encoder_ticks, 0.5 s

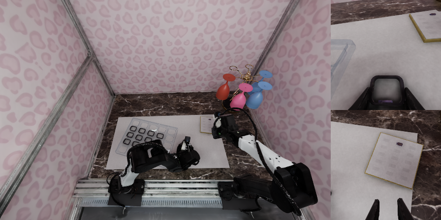R joints 16 72 42 -24 2 3, 314 -220 110, 58 13 -81, 22 -98 0, 26. L joints -70 119 48 27 -51 -35, 259 -42 16, 87 -16 -46, -20 -98 -3, 48. Camera -117 36 887, 60 6 -79, 4 -100 -5
2229,2862,2525,1779,2072,2084,26,1247,3398,2592,2351,1471,1649,48

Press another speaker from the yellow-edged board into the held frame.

2228,2869,2526,1783,2074,2082,29,1242,3398,2591,2352,1461,1644,44
